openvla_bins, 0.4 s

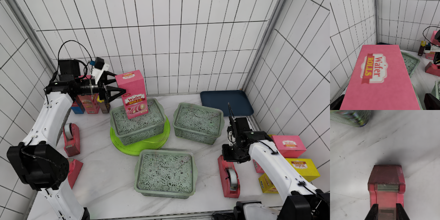R 288 210 765, 2 47 88, 100 2 -4, 22. L -182 -104 701, 92 -12 37, 35 69 -64, 91. Camera 818, -2 -66 -75

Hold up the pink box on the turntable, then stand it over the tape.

128 126 125 128 128 128 44 135 126 129 128 128 128 255
